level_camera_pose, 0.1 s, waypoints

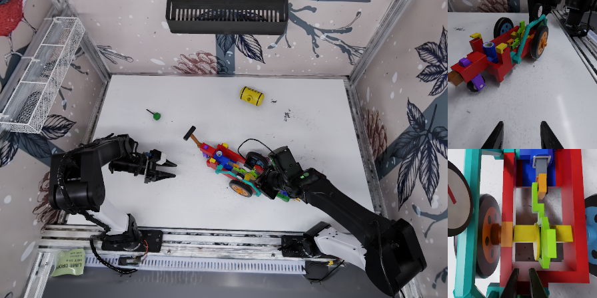R 111 833 295, -46 84 28, 51 0 86, 12. L -188 819 334, 93 37 -1, -1 -1 -100, 35. Camera 908, -1 89 45, 100 1 0
R528708324454584528551500586012 L453705333593537499499499400035

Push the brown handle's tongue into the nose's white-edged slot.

R528709324457585530558500581000 L453705334593537500500499400036
